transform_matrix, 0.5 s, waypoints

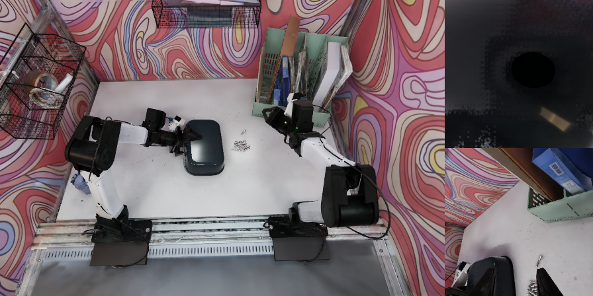R 378 -228 167, 79 39 -46, -6 -70 -71, 40. L 328 63 57, 6 -88 -46, 7 -46 89, 91. Camera -187 -44 882, 51 -1 -86, -3 -100 -1
right matrix: 0.605 -0.063 0.794 0.378 -0.591 -0.704 0.394 -0.228 0.534 -0.708 -0.463 0.167; gripper: 0.040
left matrix: 0.996 0.073 0.061 0.328 0.087 -0.460 -0.884 0.063 -0.036 0.885 -0.464 0.057; gripper: 0.091

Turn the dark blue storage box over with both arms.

right matrix: 0.357 -0.039 0.933 0.404 -0.356 -0.929 0.097 -0.234 0.864 -0.367 -0.346 0.211
left gripper: 0.092
